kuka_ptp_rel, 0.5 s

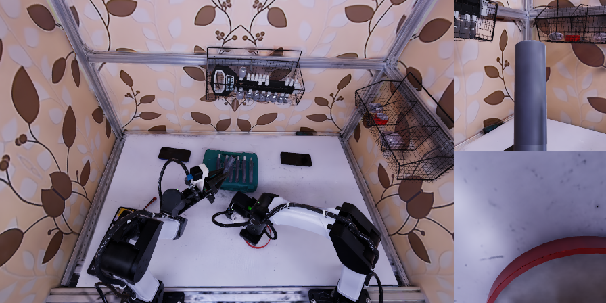R joints 53 108 73 -52 0 -3, 207 -26 32, 2 4 -100, 82 -57 -1, 19. L joints -19 94 29 84 36 -12, 334 79 255, 51 -82 25, -85 -53 1, 13. Camera -107 92 909, 63 -3 -77, -2 -100 3

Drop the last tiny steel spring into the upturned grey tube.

R: PTP_REL {A1 -0.11, A2 0.12, A3 -0.28, A4 0.25, A5 -0.26, A6 -0.09}
R: GRIP(17.7)
L: GRIP(0.4)
